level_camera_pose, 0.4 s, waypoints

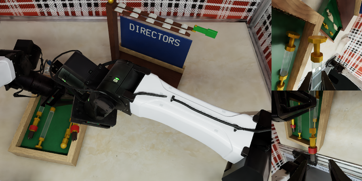R -114 560 212, -41 91 4, 91 41 -3, 36. L -166 638 311, 74 67 -3, 66 -71 25, 14. Camera 755, 2 88 47, 100 -3 0
R472640303459591504591541497036 L458659328574567497566429525014

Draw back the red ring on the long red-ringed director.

R472640302460591503591541496036 L462656329585552502549419532000
